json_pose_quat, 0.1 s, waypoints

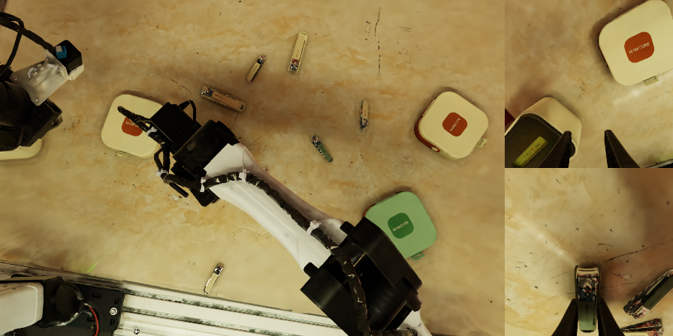R 253 75 14, 1 -1 -100, 73 -68 1, 17. L 298 354 137, 18 1 -98, -56 -82 -11, 31. Camera 150 0 767, 18 3 -98, 16 -99 0
{"right": {"position": [0.253, 0.075, 0.014], "rotation": [0.004, 0.916, 0.400, 0.001], "gripper": 0.017}, "left": {"position": [0.298, 0.354, 0.137], "rotation": [0.031, -0.950, 0.299, -0.087], "gripper": 0.031}}

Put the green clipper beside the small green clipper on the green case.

{"right": {"position": [0.252, 0.074, 0.016], "rotation": [0.002, 0.916, 0.401, -0.002], "gripper": 0.000}, "left": {"position": [0.320, 0.321, 0.137], "rotation": [0.033, -0.950, 0.298, -0.088], "gripper": 0.032}}
